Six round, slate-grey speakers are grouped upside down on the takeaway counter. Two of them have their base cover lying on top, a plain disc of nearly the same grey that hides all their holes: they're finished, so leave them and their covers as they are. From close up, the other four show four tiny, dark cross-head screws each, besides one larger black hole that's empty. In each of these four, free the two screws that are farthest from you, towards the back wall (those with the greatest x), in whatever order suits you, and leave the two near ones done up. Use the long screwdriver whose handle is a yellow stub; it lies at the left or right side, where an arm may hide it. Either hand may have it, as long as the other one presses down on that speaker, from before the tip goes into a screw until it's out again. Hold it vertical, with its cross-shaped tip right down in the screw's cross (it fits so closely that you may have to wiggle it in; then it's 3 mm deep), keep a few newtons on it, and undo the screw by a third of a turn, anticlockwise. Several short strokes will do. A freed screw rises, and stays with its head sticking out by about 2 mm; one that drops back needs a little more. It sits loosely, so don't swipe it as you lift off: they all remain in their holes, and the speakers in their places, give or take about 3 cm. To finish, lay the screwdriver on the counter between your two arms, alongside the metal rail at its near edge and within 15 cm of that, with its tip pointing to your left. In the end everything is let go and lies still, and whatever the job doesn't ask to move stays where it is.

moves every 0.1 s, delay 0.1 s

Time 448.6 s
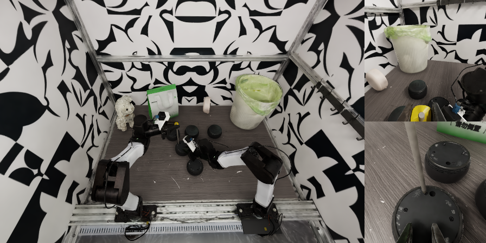C551 R508714368432552552561501579022 L499658370595501533533506406022

R505513489495497496500 L503500499
R505513489495497496500 L503500499
R505513489495497496500 L502500499
R505513489495497496500
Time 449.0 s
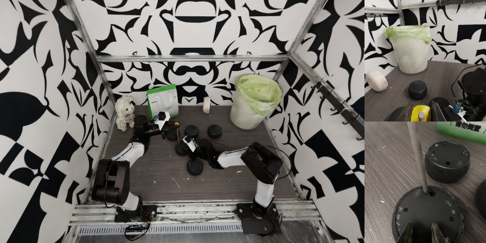C551 R508714368432552552561501579022 L500658370595501532532507406022

R505513489495497496500
R505513489495497496500
R505513489495497496500
R505513489495497496500
R505513489495497496500
R505513489495497496500 L498500501
R505513489495497496500 L496500502
R505513489495497496500 L496500502
R505513489495497496500 L496500502
R505513489495497496500 L496500501
R505513489495497496500 L496500500
R505513489495497496500 L499500502499499501490
R505513489495497496500 L502501503497500502490
R505513489495497496500 L503501505496500503490
R505513489495497496500 L504500507495500504490
